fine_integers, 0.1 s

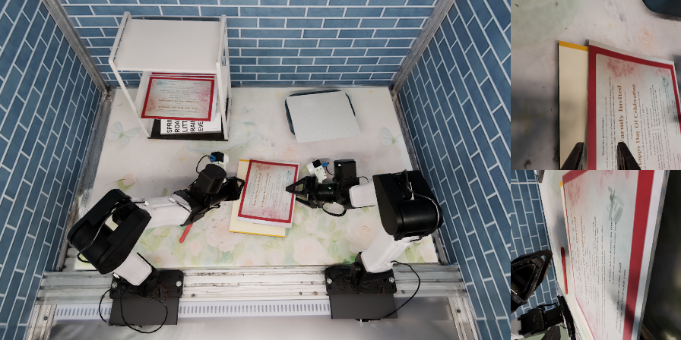R 272 -129 41, 19 89 -43, -9 -42 -90, 52. L 298 47 61, 56 -54 -63, -18 -82 54, 26. Camera -123 17 963, 46 -3 -89, -2 -100 2
27177,-12872,4115,-20018,2135,-1278,5219,29793,4709,6083,23985,86,8141,2566

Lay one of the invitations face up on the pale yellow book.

27176,-12871,4117,-20010,2125,-1284,5142,29814,4710,5971,24058,45,8120,2612
